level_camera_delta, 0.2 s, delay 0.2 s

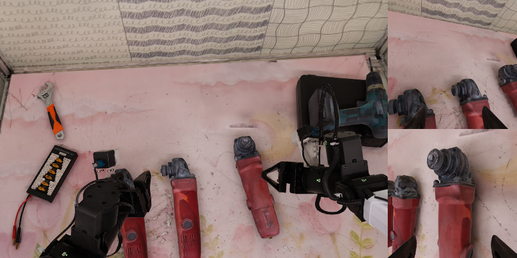R 201 799 296, -60 72 36, 80 57 19, 81. L -127 730 265, 22 52 83, 95 -29 -8, 60. Camera 899, 0 89 46, 100 0 0

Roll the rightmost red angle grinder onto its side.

R465551503502505494499 L500486511506510506499
